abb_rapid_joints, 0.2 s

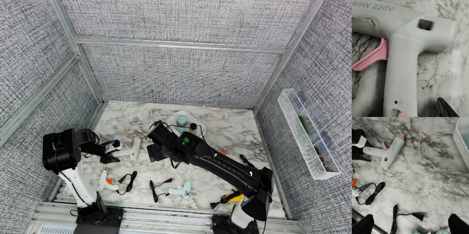R joints 61 95 96 -58 13 31, 236 43 252, 45 34 -82, 48 -87 -10, 85. L joints 24 114 61 -49 42 103, 304 314 15, 13 -68 -72, -97 -24 4, 57. Camera -111 -30 879, 65 2 -76, 6 -100 2
T_ROB_R: MoveAbsJ [61.3,95.4,96.2,-57.7,12.9,30.5], vmax, fine, tool0;
T_ROB_R: g_MoveTo 85.2;
T_ROB_L: MoveAbsJ [24.0,114.2,61.1,-48.5,42.3,103.5], vmax, fine, tool0;
T_ROB_L: g_MoveTo 56.8;

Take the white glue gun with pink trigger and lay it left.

T_ROB_R: g_MoveTo 85.9;
T_ROB_L: MoveAbsJ [30.3,112.3,68.6,-62.3,43.7,111.4], vmax, fine, tool0;
T_ROB_L: g_MoveTo 57.8;
